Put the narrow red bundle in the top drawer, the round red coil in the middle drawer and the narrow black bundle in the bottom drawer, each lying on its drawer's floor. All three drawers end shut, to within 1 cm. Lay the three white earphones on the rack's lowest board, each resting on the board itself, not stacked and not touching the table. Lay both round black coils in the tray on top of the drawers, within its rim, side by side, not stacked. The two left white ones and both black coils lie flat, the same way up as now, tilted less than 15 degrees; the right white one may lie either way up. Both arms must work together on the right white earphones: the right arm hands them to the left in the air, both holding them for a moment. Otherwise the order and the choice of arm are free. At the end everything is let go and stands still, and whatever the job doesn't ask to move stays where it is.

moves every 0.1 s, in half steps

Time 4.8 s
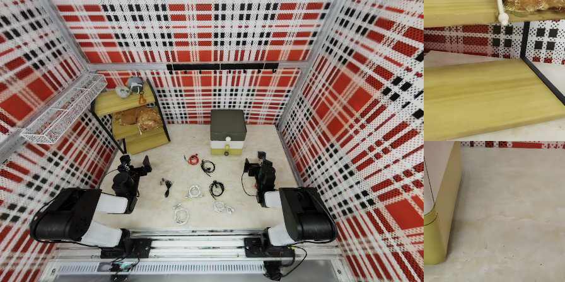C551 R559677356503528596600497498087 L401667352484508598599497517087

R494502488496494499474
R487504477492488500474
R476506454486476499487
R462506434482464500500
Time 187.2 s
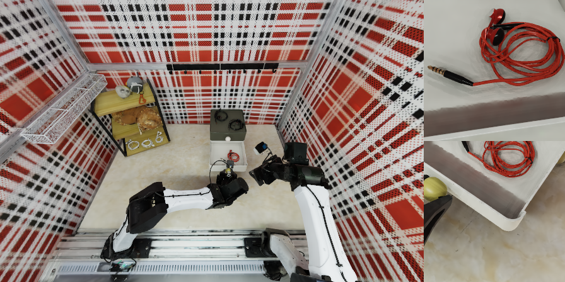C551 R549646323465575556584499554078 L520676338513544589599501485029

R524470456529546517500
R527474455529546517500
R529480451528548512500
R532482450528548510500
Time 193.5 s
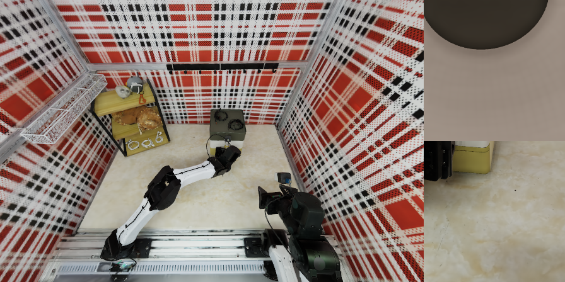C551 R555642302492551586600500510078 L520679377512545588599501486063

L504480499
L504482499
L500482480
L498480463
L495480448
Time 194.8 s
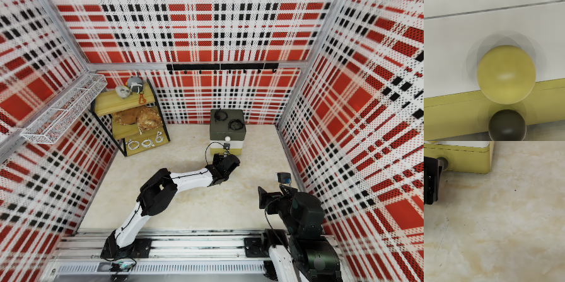C551 R555642302492551586600500510078 L517681365511546588599505485063

L506462473504500491500
L504460480504500491500
L505458487504498491500
L506458491504498491500
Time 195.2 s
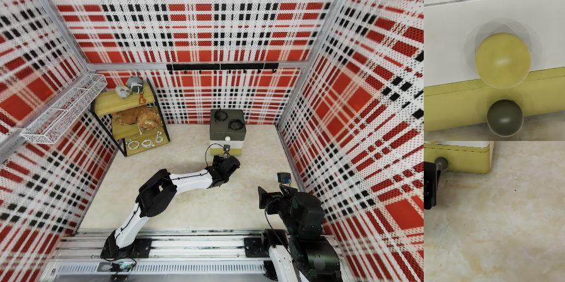C551 R555642302492551586600500510078 L517681363511546588599505485063

L506460491502498490500
L507460489502500490500
L507462489502500492500
L506466491501500494500
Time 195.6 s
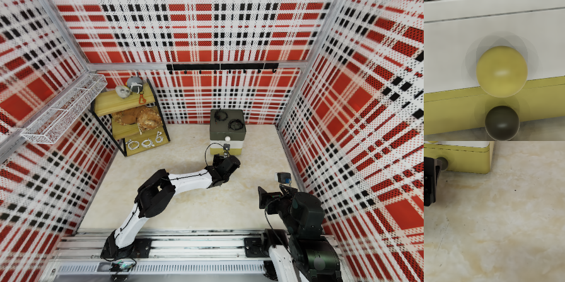C551 R555642302492551586600500510078 L517678363512544589599502485063

L504480493
L501498496
L500504500
hold
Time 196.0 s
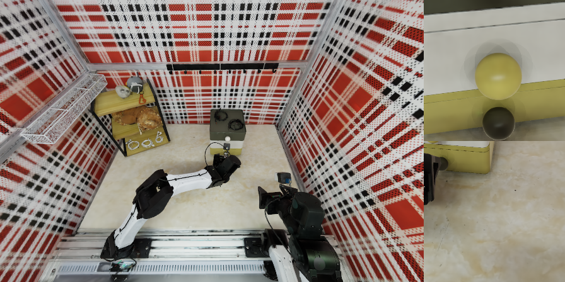C551 R555642302492551586600500510078 L518676362512545589599502485063

hold
hold
hold
L502504502
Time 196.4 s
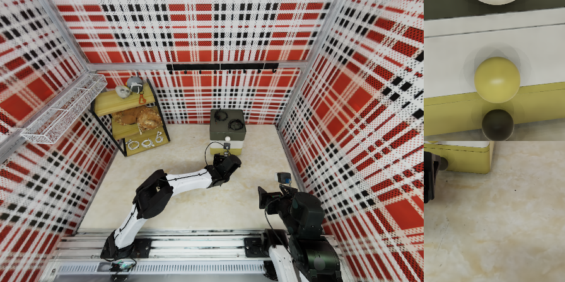C551 R555642302492551586600500510078 L518675362512544589599502485063

L500506502
L500506502
L500506500
L500506500
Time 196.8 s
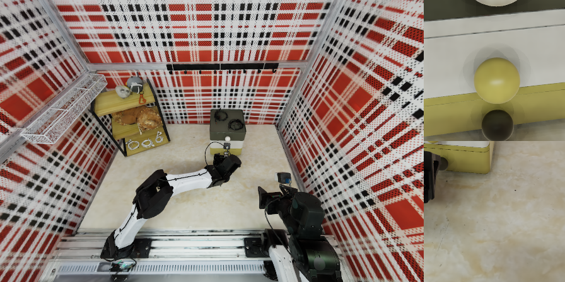C551 R555642302492551586600500510078 L518675362512544589599501485063

L500506500
L500506500
L500506500
L500506500
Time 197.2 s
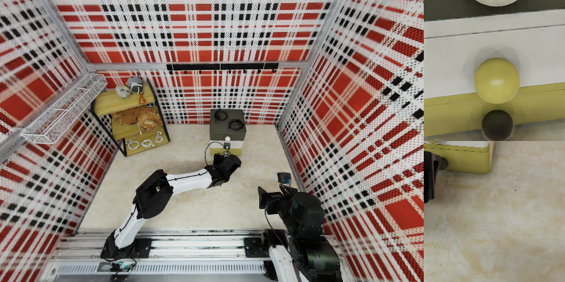C551 R555642302492551586600500510078 L518675362512544589599501485063

L500506500
L500506500
L500506500
L500506500
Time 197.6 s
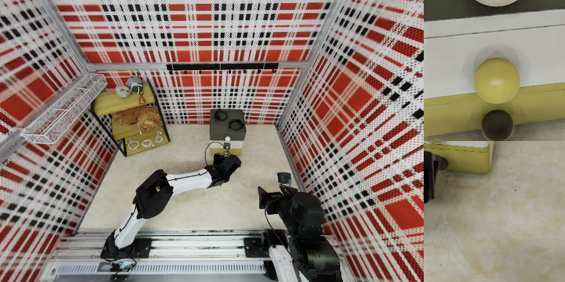C551 R555642302492551586600500510078 L518675362512544589599501485063

L500506500
done
